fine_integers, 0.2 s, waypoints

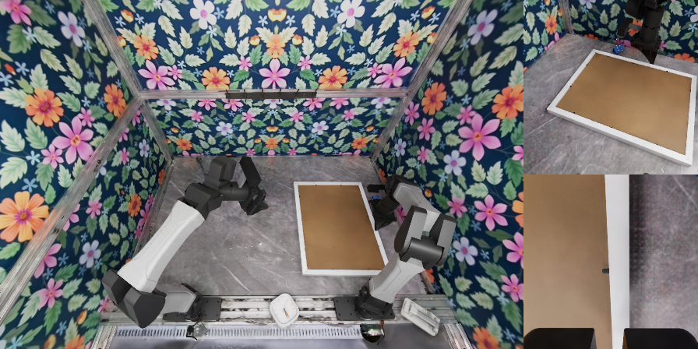R 278 -426 56, 4 1 -100, -6 -100 -2, 0. L 275 53 293, 30 -82 -49, -93 -36 2, 58. Camera -103 47 903, 63 1 -78, 0 -100 -1
27850,-42647,5581,-31250,900,-689,0,27484,5300,29335,19014,-12939,10982,5814

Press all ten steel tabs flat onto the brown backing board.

22840,-42982,5576,-31578,345,-763,0,27466,5296,29327,19028,-12930,10974,5808
